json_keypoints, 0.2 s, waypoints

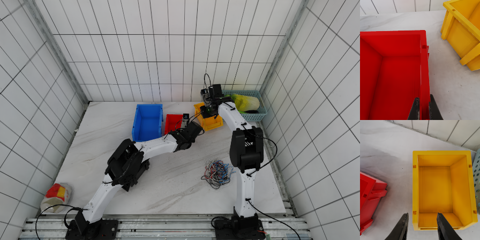R 546 -202 128, 52 18 -83, 34 -94 1, 40. L 458 -89 69, 78 -3 -63, -4 -100 -1, 10. Camera -112 -56 878, 63 0 -78, 0 -100 0
{"right": {"points": [483.0, -223.1, 228.6, 535.5, -173.7, 128.1, 556.0, -230.1, 128.9]}, "left": {"points": [364.6, -85.7, 144.5, 457.5, -104.1, 69.3, 458.7, -73.7, 69.5]}}

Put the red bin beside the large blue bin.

{"right": {"points": [482.5, -219.2, 221.6, 531.3, -168.0, 120.1, 552.8, -224.2, 119.9]}, "left": {"points": [364.2, -79.2, 144.4, 456.8, -90.4, 68.4, 457.3, -70.4, 68.7]}}
